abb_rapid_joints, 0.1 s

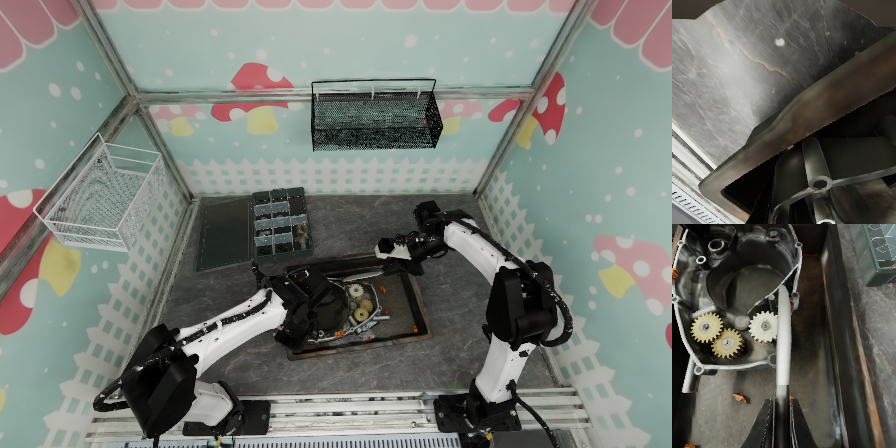R joints 13 110 88 -64 -43 -82, 337 -106 138, -11 68 -73, 99 13 -3, 11. L joints -45 84 57 -62 3 -106, 166 131 83, -3 -5 -100, 88 -47 0, 8. Camera -86 55 886, 62 -2 -79, -1 -100 1
T_ROB_R: MoveAbsJ [13.0,109.9,88.1,-63.6,-43.5,-81.7], vmax, fine, tool0;
T_ROB_R: g_MoveTo 10.6;
T_ROB_L: MoveAbsJ [-44.8,84.3,57.4,-62.1,3.2,-105.8], vmax, fine, tool0;
T_ROB_L: g_MoveTo 7.9;

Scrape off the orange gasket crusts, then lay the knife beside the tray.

T_ROB_R: MoveAbsJ [13.1,110.9,87.7,-67.4,-46.5,-82.2], vmax, fine, tool0;
T_ROB_R: g_MoveTo 0.0;
T_ROB_L: g_MoveTo 0.0;
